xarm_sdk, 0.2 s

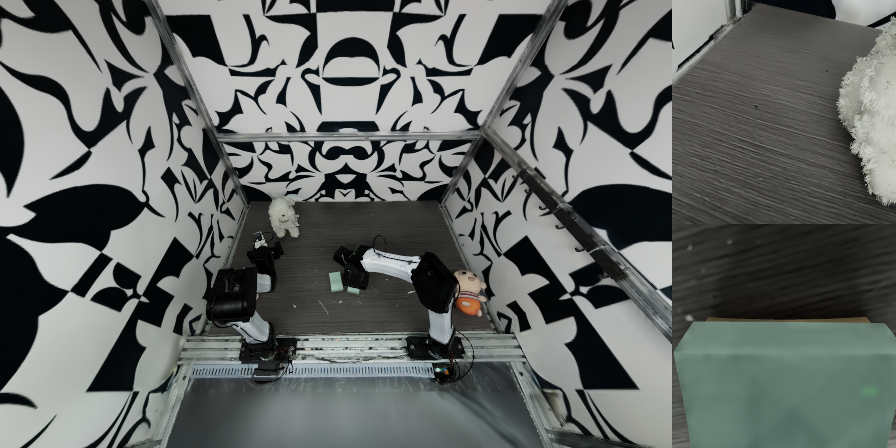R 228 -20 29, 0 0 -100, -21 -98 0, 50. L 399 380 90, 89 33 -31, 36 -93 5, 91. Camera -120 66 893, 62 -1 -78, -1 -100 1
right.set_servo_cartesian([228.1, -20.3, 29.4, -179.8, 0.0, -11.9])
right.set_gripper_position(468)
left.set_servo_cartesian([399.5, 380.5, 90.3, 171.2, -71.9, 29.8])
left.set_gripper_position(850)

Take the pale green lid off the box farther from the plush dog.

right.set_servo_cartesian([227.8, -20.9, 49.1, -179.8, 0.0, -11.9])
right.set_gripper_position(448)
